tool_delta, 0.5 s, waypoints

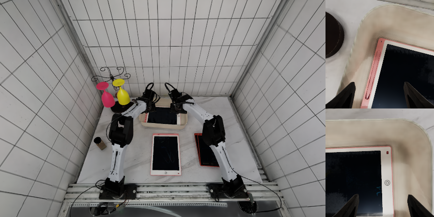R 108 799 635, 4 89 45, 99 1 -10, 71. L -123 810 656, -8 86 50, 98 -2 19, 70. Camera 892, -1 77 63, 100 1 0

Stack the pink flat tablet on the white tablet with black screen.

R471503562500499499499 L478497553499500500499
